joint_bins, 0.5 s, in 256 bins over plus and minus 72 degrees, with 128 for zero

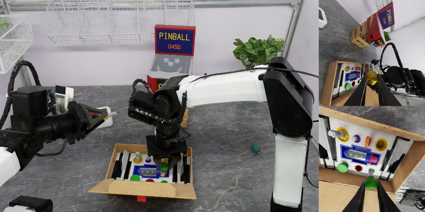R joints 61 101 79 -65 0 54, 164 -11 97, 2 5 -100, 10 -99 -5, 27. L joints -12 31 28 -15 35 -54, 219 155 233, 63 -73 -27, -16 -47 87, 19. Camera -357 22 678, 81 -3 -58, -4 -100 0

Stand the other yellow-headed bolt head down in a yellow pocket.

128 128 128 128 128 128 46 147 130 109 186 143 97 17
